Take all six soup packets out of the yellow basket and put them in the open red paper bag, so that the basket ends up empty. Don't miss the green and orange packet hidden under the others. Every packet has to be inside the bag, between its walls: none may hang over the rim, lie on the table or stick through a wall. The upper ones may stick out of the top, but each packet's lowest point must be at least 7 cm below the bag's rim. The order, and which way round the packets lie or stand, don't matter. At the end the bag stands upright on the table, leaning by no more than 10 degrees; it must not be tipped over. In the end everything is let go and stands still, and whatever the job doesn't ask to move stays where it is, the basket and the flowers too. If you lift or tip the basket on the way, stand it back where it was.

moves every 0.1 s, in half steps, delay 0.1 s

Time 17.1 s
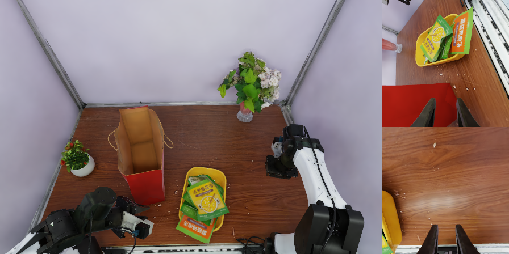C551 R577690344492599514599510488025 L469679305566569530473559424030

R503498515 L597484527527538509500
R500498516 L577474526523530500500
R500498516 L575476525523530500500
R500498516 L575480522521530499500
R503498515 L577480519518530499500
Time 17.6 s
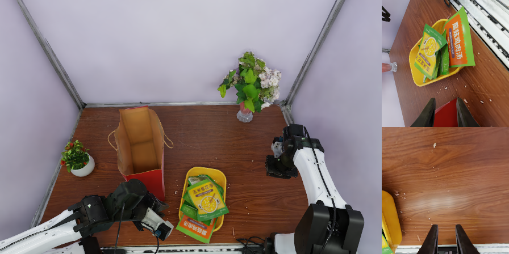C551 R577690344492599514599510488025 L483682309563574523452561437030

R503498515 L571486517516528500500
R503498515 L561488511514524499500
R500498516 L555480508512522494500
R500498516 L547480505509518495500
R500500513 L536480503507514495500
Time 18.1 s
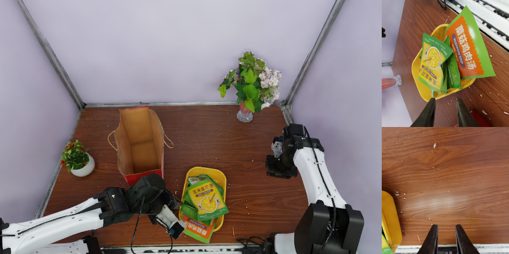C551 R577689344492599514599510488025 L492685312562576520441561447030

R501500511 L533480501507514495500
R501500511 L531482500504512495500
R501500508 L531486500504512495500
R501500508 L531486500504512495500
R501500508 L531486500504512495500
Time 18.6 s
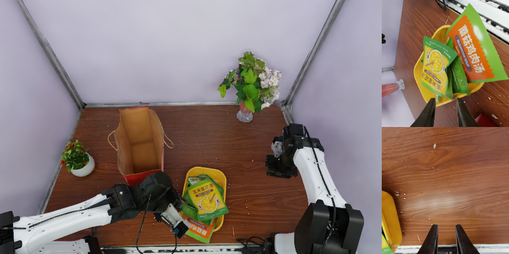C551 R577689344492599514599510488025 L496686314561577519438562452030

R500500510 L530484498502510494500
R500500510 L524482496501508493500
R501500508 L519480495501506493500
R501498508 L517480495499506494500
R501498508 L515480494499506494500
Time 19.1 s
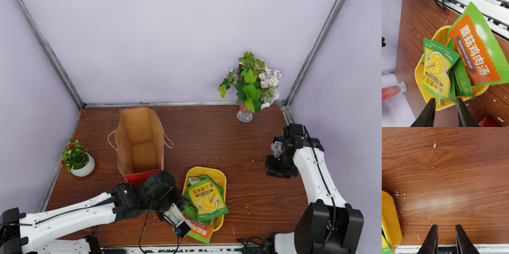C551 R577690344492599514599510489025 L497686314561577519436562454030

R501498508 L515482494498506493500
R501498508 L512484494497504495500
R501498508 L512484494497504495500
R501498508 L512484494498504496500
R499500507 L512484494498504496500
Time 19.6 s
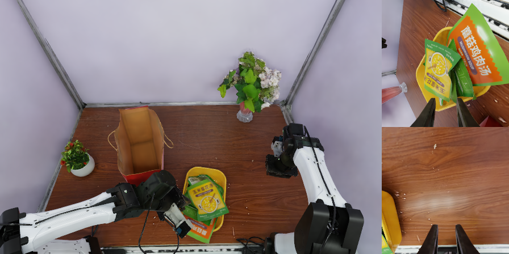C551 R577689344492599514599510489025 L498686314562576518436563455030

R501500506 L512486494498504496500
R499500504 L509486495498504496500
L509486495498504496500
L509486495498504496500
L509486495498504496500
L511488493498504496500
L509488495
L507494495
L504496495
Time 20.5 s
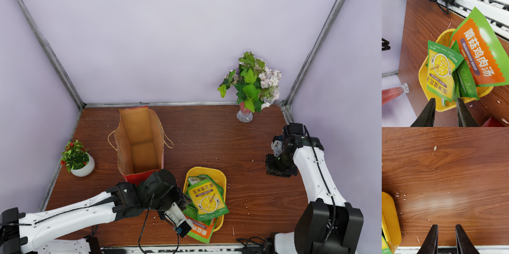C551 R577689345492599515599510489025 L499685314563575518437564456030

L504498495
L504498495
L504498495
L504498495
L504498495
L503498497
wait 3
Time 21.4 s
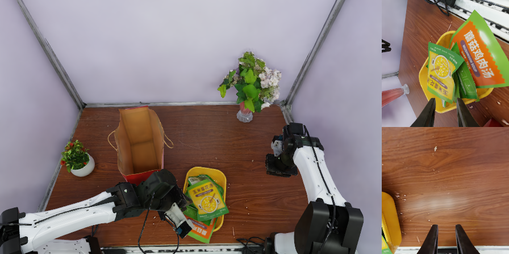C551 R577689345492599515599510489025 L499684313564575517437564456030

L510512500499496502500
L520526501497492503500
L525532504497488503500
L521530512499484504500
L518526519500482503500
L518524519502480501500
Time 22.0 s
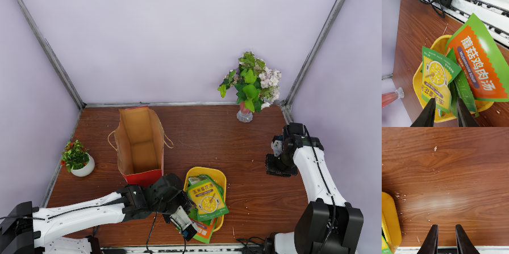C551 R577689345492599515599510489025 L503691312560578516435559453030

L518522519502480501500
L519522521502480501500
L519522521502482501500
L521522522503484500500
L521520522504488498500
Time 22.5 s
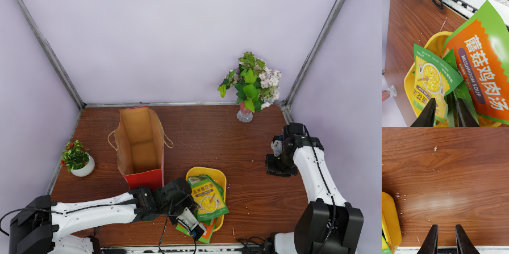C551 R577689345492599515599510489025 L506697313556581519436557448030

L522518520504490498500
L516510518505492497500
L511500514504492495500
L504486514505492494500
L500480513504492495500
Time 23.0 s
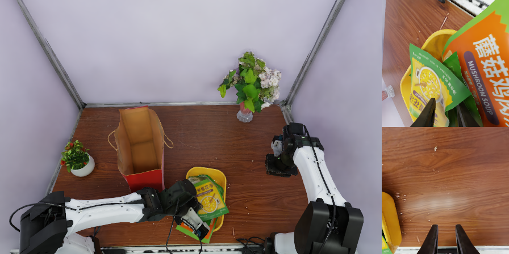C551 R577689345492599515599510489025 L509700315556580520437557448030

L498474512504492495486
L498466512505492494486
L494464511505492494476
L491464511505492494483
L493454512504492495495
